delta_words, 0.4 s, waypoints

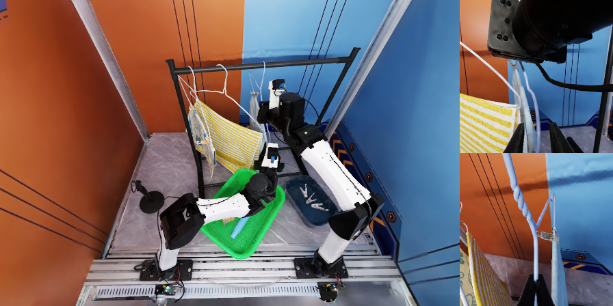R 120 430 602, -33 18 93, 94 16 31, 3. L 144 519 470, 13 -28 95, 99 -1 -14, 27. Camera 877, 0 77 64, 100 0 0

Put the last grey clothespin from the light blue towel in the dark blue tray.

R right 0 tipaway 0 close 3 L right 3 down 1 away 3 ccw 1 close 17
